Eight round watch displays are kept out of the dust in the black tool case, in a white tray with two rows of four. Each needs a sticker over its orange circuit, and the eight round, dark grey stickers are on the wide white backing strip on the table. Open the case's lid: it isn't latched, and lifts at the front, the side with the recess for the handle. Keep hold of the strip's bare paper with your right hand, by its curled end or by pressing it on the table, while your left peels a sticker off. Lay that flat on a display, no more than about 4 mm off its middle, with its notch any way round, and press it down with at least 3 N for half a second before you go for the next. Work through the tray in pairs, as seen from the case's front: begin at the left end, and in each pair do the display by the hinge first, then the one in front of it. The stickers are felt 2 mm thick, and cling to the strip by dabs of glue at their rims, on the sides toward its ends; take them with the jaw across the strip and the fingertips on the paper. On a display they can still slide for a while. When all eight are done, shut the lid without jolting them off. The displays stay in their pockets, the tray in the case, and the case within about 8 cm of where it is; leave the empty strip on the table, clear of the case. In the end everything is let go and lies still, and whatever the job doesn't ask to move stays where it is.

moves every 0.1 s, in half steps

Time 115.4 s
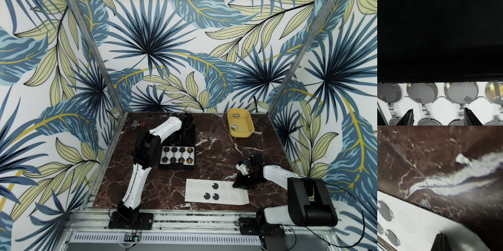C548 R565718330450586505586550494000 L486703387489599504598511482049

R511518483493500492500 L567430379494594496500
R511518483493500492500 L584456353495604493500
R511518483493500492500 L591482353494608491500
R511516483493500492500 L591494364496606489500
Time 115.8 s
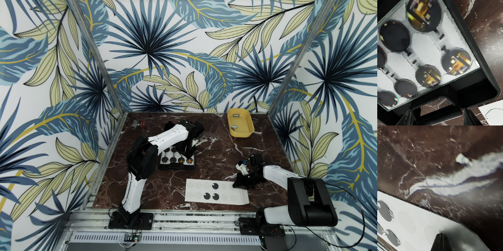C548 R565718330450586505586550494000 L498697363492600505576509435049

R511518483493500492500 L592494372497604486500
R511516483493500492500 L594490373496604484500
R511518483493500492500 L595488370496604484500
R511518483493500492500 L594490367494604485500
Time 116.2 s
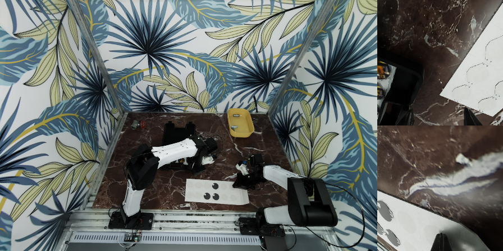C548 R565718330450586505586550494000 L512698341497600505531505405049

R511516483493500492500 L590492362495604487500
R511516483493500492500 L580512374493590488500
R511518483493500492500 L569532385493578488500
R511518483493500492500 L549558423494550491500
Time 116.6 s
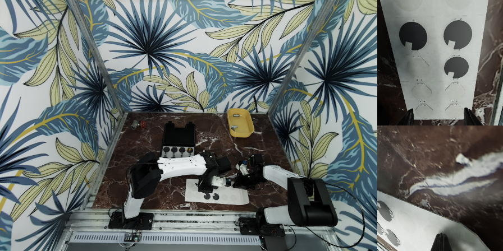C548 R565718330450586505586550494000 L523700320503600502486503401049

R511518483493500492500 L534578450495528493500
R511518483493500492500 L525572477496512495500
R511518483493500492500 L519560488496504495500
R511518483493500492500 L520540492497502493500
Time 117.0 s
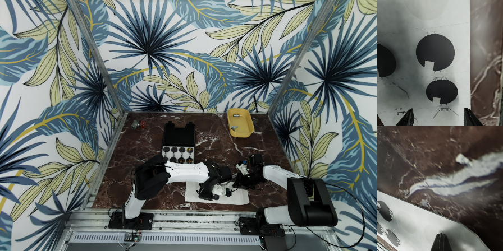C548 R565718330450586505586550494000 L525710317503600502479502402049

R511516483493500492500 L519530493497502493500
R511518483493500492500 L513528490
R511518483493500492500 L512528491
R511516483493500492500 L509528490
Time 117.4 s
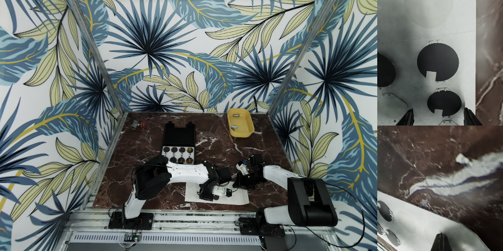C548 R565718330450586505586550494000 L526713317506600502479503402049

R511518483493500492500 L506526489
R511518483493500492500 L505520490
R511516483493500492500 L505516490
R511518483493500492500 L505514490
